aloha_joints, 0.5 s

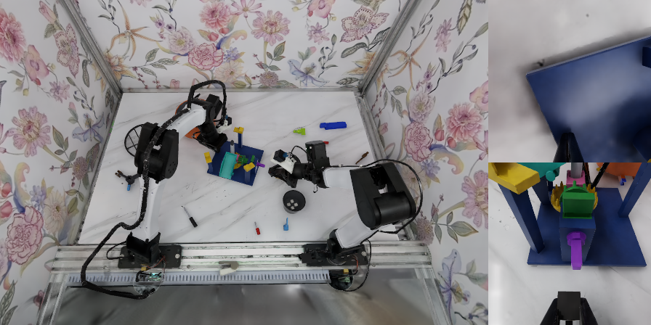R joints 12 91 31 11 -46 -42, 289 -114 55, 28 80 -53, 95 -32 3, 16. L joints -23 134 108 -63 12 11, 407 99 23, -6 -20 -98, -55 -81 20, 0. Camera -159 4 903, 50 -1 -87, -1 -100 0
[-0.398, 2.330, 1.878, -1.097, 0.207, 0.197, 0.00, 0.218, 1.595, 0.541, 0.192, -0.795, -0.735, 0.17]

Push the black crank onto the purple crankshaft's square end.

[-0.399, 2.326, 1.879, -1.111, 0.208, 0.193, 0.00, 0.223, 1.594, 0.554, 0.240, -0.796, -0.720, 0.00]
